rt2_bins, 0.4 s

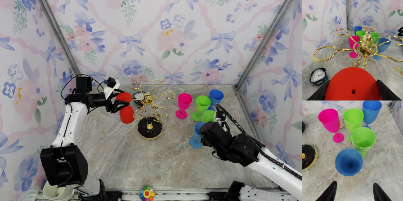R 231 -201 243, 71 -11 -70, -18 -98 -2, 59. L 378 196 308, 35 -88 -32, -92 -38 2, 74. Camera -110 62 902, 62 1 -78, 1 -100 -1

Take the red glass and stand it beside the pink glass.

0 128 128 128 128 128 128 88 130 126 139 137 149 128 81
